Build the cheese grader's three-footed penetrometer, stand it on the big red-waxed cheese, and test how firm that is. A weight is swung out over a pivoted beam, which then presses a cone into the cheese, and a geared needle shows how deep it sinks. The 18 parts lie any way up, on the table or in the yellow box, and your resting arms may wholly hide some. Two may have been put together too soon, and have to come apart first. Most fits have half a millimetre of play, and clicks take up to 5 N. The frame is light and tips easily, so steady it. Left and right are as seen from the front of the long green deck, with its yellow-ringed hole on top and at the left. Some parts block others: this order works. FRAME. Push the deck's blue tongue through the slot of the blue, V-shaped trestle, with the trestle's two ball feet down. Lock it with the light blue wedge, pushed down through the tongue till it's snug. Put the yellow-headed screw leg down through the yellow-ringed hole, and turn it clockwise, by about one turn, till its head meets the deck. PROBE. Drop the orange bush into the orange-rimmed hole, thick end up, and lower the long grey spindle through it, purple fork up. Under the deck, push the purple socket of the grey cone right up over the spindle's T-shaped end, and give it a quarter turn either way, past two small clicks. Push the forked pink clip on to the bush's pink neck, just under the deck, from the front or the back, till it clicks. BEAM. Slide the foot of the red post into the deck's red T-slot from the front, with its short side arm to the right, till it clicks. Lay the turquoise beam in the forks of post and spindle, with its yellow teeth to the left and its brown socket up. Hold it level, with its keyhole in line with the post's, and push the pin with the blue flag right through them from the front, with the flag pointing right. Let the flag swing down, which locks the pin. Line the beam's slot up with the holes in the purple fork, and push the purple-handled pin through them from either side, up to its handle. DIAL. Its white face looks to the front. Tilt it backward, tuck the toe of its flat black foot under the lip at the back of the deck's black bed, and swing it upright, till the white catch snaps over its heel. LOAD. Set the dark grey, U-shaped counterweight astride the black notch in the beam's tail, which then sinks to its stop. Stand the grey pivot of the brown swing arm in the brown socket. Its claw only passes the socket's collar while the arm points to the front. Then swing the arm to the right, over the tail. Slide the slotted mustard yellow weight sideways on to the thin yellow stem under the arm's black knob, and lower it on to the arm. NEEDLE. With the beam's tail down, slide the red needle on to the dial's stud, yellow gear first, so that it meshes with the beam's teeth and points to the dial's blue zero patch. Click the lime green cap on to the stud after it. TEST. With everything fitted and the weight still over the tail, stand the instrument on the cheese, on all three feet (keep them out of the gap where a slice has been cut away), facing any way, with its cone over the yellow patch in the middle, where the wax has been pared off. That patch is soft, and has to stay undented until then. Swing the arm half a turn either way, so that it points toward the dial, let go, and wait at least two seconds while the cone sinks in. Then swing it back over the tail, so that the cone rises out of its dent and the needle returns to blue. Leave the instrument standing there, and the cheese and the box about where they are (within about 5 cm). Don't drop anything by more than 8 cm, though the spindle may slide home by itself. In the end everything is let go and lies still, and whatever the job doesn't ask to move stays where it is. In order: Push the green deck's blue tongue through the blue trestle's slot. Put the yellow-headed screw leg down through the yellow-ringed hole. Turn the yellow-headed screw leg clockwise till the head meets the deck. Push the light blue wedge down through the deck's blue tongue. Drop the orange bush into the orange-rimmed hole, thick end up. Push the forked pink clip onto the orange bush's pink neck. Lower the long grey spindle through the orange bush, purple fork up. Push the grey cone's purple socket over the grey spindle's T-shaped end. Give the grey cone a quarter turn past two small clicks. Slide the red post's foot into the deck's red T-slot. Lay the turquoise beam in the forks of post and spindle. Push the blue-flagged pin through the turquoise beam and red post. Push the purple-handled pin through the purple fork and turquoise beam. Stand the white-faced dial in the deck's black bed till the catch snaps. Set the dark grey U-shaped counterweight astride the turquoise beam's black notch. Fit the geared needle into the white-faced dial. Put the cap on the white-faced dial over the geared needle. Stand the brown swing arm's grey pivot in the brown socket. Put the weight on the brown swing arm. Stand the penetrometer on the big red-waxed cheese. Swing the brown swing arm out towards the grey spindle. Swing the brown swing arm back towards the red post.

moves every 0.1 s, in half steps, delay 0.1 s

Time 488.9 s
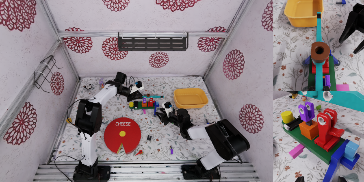C551 R538698369431528567571506570038 L511683384586551504504501400007

R496456501521498507500
R499474498513498505500
R499480498509498504500
R499484496507498504500 L499498504
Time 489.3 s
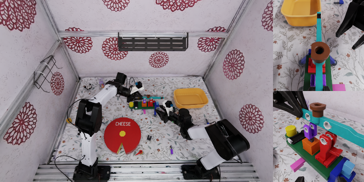C551 R537692370430520568570501572038 L511683383586551502504499400007

R500490498 L499498504
R500494498 L499498504
L499496504
L499496504
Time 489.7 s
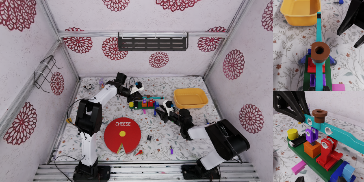C551 R537691369429517568569500572038 L511684383586552502504498400007

L499496504
L499496504
L499496504
L499496504
L499496504
L500498502
hold
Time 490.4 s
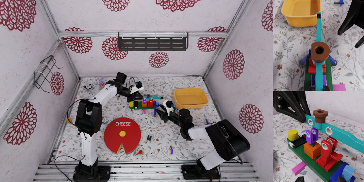C551 R537690369429516568569499572038 L511683383586551503504499400007

R502504500
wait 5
L500506500
L500510500
L500514500
L500518500
L500522500
L498526500
L499530498
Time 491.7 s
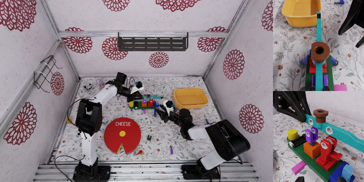C551 R537690369429517568569500572038 L511684384586551503504499400007

L499530498
L500528498
L498528500
L499528498
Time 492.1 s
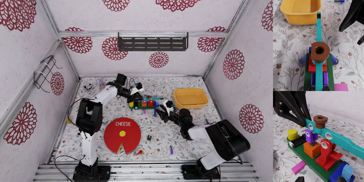C551 R537690369429517568569500572038 L511686384586551502503499400007

L499530498
L500524498
L500518498
L499514498
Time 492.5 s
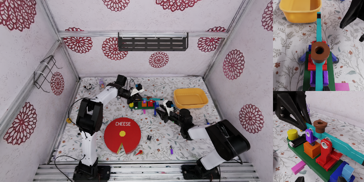C551 R537690369429517568569500572038 L511688384586551502503499400007

L499512498
L499512498
L499512498
L499510498
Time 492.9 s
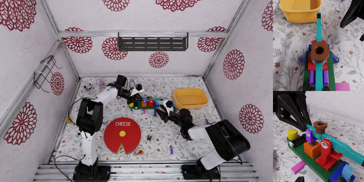C551 R537690369429517568569500572038 L511689384586551502503499400007

L500504500
hold
hold
hold
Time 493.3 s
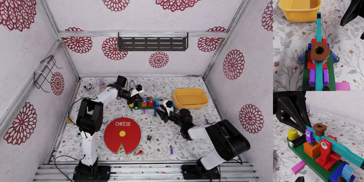C551 R537690369429517568569500572038 L511690384586551503503499400007

hold
L498500500500500500526
L498500500500500500526
L500500500500500500520
L500500498
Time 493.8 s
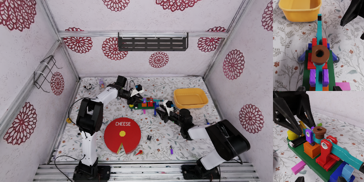C551 R537690369429517568569500572038 L511690384586551503503499400032

hold
hold
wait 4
R538510494488514489517 L492496500
R578518489478526479517 L484492500
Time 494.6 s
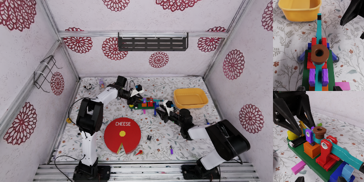C551 R537691369429518568570500572042 L511690383586551502503499400032

R625526482463542467509 L469482499
R652538480452550458500 L458472496
R666566473435552452500 L448462496
R672584468423550451500 L448448494
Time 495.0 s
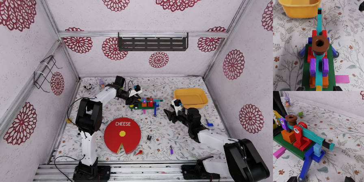C551 R556689368447533578583499556055 L507691383585553502504498400032

R672582460416544454500 L450434493
R670576449413540459500 L453428491505502495500
R665568442411534467500 L467434490505504495500
R660566437410528473500 L484444488505504495500
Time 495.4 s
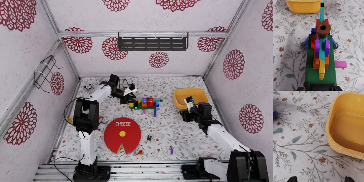C551 R584697367479568570595497531055 L499688384584554503505497400032

R656562431410522481500 L498454489503504495500
R652552430411518487500 L500460490503504495500
R641542434415514497500 L502460492503502495500
R630534436419510502500 L501460494505502495500
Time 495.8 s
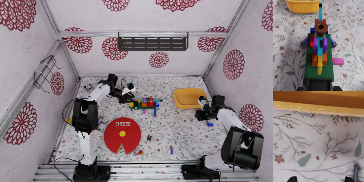C551 R613706363496592538599498514055 L497687383584554502504497400032

R600526439430504508500 L501462496505502495500
R577518442440500511500 L500472498505500495500
R534508450459496509500 L500486500
R506500458472494508500
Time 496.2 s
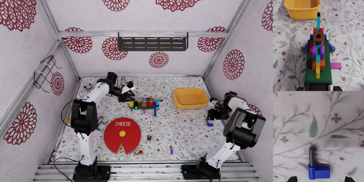C551 R633711359496599510600503506055 L498681383586551502503500400032

R487494466480494506500 L500508502
R488492479487494503500 L500510502
R491494486491494502500 L498510501
R493494488491496502500 L498512500
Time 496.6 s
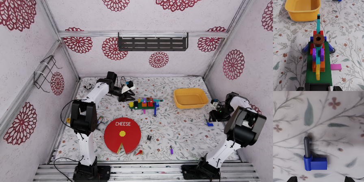C551 R633711355494600503600506506055 L498681383586551503503501400032

R494494490493496503500 L498510500
R495496495 L498508500
R497502497
R496504499
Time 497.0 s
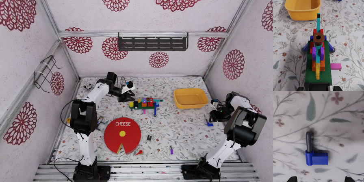C551 R633710354494600500600506507055 L498681383586551503503500400032

R498504501
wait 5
R498514501
R494530501
R494530499
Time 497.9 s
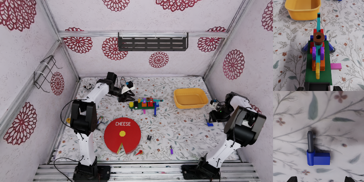C551 R632711354493600500599507508055 L497682383586551503503500400032

R493538496
R497538497
R497534497
R497532497
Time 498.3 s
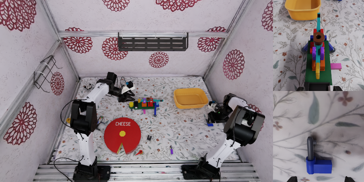C551 R632715354493600500599507509055 L497682383586551503503500400032

R497528497
R495528497
R495526495
R495526495
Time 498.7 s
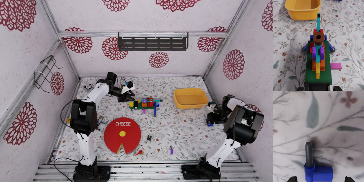C551 R632718355493600500599507509055 L497682383586551503503500400032

R497526495
R495524495
R496520493
R496516493
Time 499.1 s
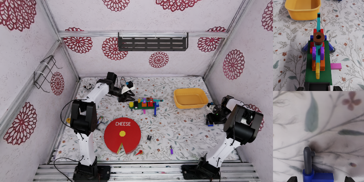C551 R632720355494600500599506509055 L497682383586551503503500400032

R496512493
R496512493
R496512491
R496512493
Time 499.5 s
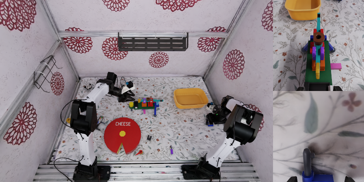C551 R632721355494600501599506509055 L497682383586551503503500400032

R496510493
R497506495
hold
hold
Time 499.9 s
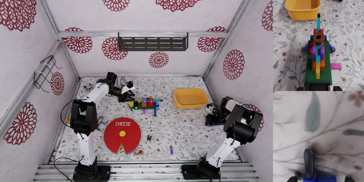C551 R631722354493600499599507509055 L497682383586551503503500400032

R500498502500502498469
R500498500500500498469
R500498500500500500484
R500498500500500500490
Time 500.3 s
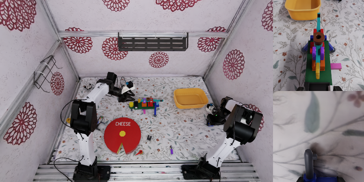C551 R631722354493600500599507508035 L497682383586551503503500400032

R500498500500500500490
R500498500500500500490
R500486500 L507472496492484506500
R500474500 L514444493487468511500
R500462500 L523404489483446510500
R502450500 L531364491487430505500
